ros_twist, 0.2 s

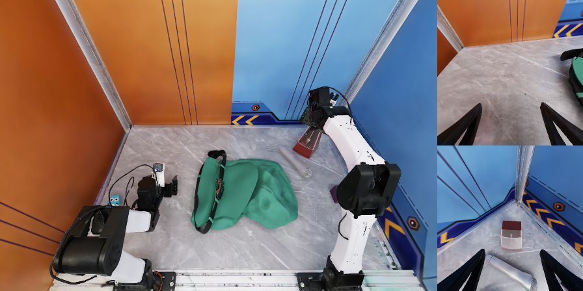R 550 -365 226, 59 -45 -67, -63 -78 -3, 88. L 374 296 68, 91 -3 -40, -6 -100 -7, 92. Camera -60 57 793, 65 1 -76, 0 -100 0

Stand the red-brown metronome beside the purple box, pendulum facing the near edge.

right_twist: {linear: {x: 0.044, y: -0.018, z: -0.039}, angular: {x: 0.04, y: 0.05, z: -0.01}}
right_gripper: {position: 0.089}
left_twist: {linear: {x: 0.000, y: 0.000, z: 0.000}, angular: {x: 0.00, y: 0.00, z: 0.00}}
left_gripper: {position: 0.092}
